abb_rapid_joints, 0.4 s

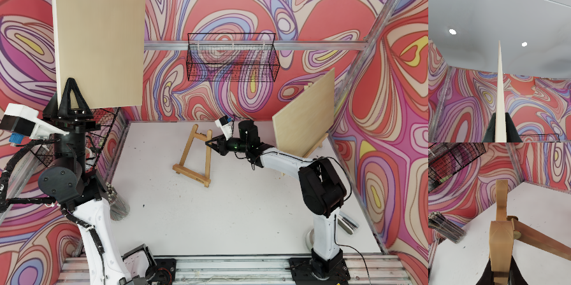R joints 33 118 84 15 -38 16, 431 86 197, 32 92 -25, 80 -40 -45, 14. L joints 28 56 66 47 25 -35, 232 354 626, 63 -13 77, -24 -97 3, 8. Camera -130 62 879, 64 0 -77, -1 -100 -1
T_ROB_R: MoveAbsJ [32.8,117.8,83.8,15.0,-37.7,16.2], vmax, fine, tool0;
T_ROB_R: g_MoveTo 13.9;
T_ROB_L: MoveAbsJ [28.0,56.0,66.3,46.8,24.8,-35.1], vmax, fine, tool0;
T_ROB_L: g_MoveTo 7.8;

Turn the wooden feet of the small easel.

T_ROB_R: MoveAbsJ [33.1,123.8,95.0,-2.4,-55.4,2.8], vmax, fine, tool0;
T_ROB_R: g_MoveTo 0.0;
T_ROB_L: g_MoveTo 0.0;
